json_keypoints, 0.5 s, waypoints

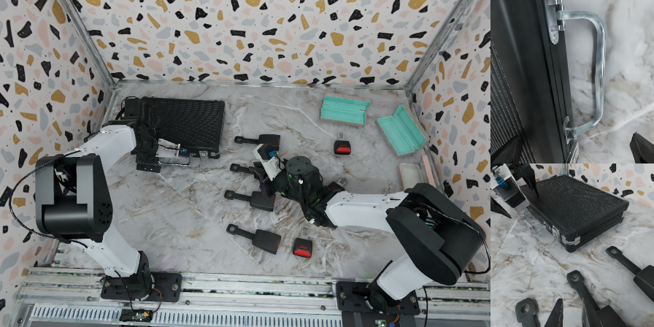R 310 22 114, 60 71 -37, 77 -64 0, 14. L 379 321 58, 36 -3 -93, -93 8 -36, 90. Camera -94 32 823, 51 2 -86, 5 -100 0
{"right": {"points": [238.9, -63.8, 158.8, 297.2, 32.8, 114.4, 323.4, 10.9, 114.4]}, "left": {"points": [335.9, 324.6, 169.8, 328.1, 325.5, 38.1, 429.9, 317.1, 77.6]}}

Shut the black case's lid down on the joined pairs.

{"right": {"points": [253.0, -109.8, 157.2, 306.0, -3.1, 106.9, 366.7, -77.9, 104.7]}, "left": {"points": [335.7, 322.0, 206.6, 323.9, 322.9, 74.9, 428.1, 314.6, 112.3]}}
